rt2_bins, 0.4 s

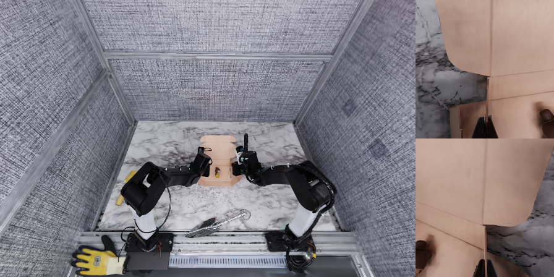R 374 -92 36, 62 41 -67, 36 -91 -23, 2. L 365 80 40, 67 -18 -72, -16 -98 9, 2. Camera -129 60 881, 64 -1 -77, 0 -100 1

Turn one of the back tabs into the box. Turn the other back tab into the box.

0 128 128 128 127 127 129 255 128 128 128 129 128 128 254
